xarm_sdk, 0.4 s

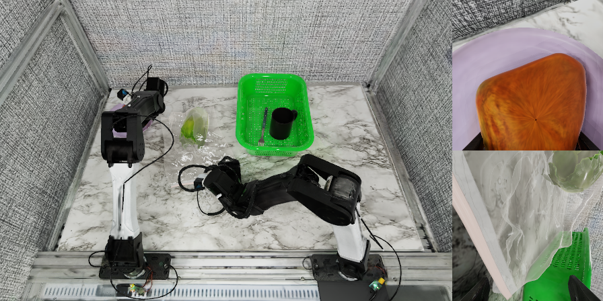R 310 38 47, 87 12 -48, 47 8 88, 68. L 555 412 28, 30 68 -68, 91 -42 -2, 69. Camera -174 17 863, 56 3 -83, 1 -100 -3
right.set_servo_cartesian([309.7, 38.0, 46.8, 118.5, 0.6, 98.1])
right.set_gripper_position(636)
left.set_servo_cartesian([555.2, 412.0, 28.3, -178.0, -47.5, 63.7])
left.set_gripper_position(645)

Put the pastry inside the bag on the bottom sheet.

right.set_servo_cartesian([310.0, 38.1, 43.8, 118.7, 0.8, 98.1])
right.set_gripper_position(646)
left.set_servo_cartesian([555.9, 411.7, 33.3, -178.7, -47.3, 64.2])
left.set_gripper_position(588)
